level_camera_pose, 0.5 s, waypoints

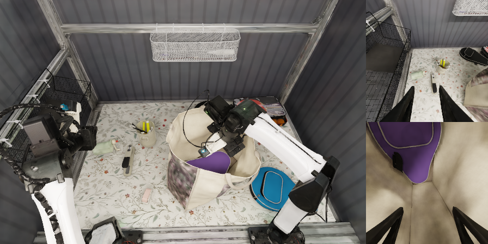R 154 625 429, 2 94 33, -58 -26 77, 94. L -314 506 393, -2 52 86, 100 0 2, 45. Camera 865, 0 77 64, 100 0 0
R538656357502594533442474577094 L422627348498552586600500502045

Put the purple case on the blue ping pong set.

R541682366514595527439487578094 L422626348498552586600500502045
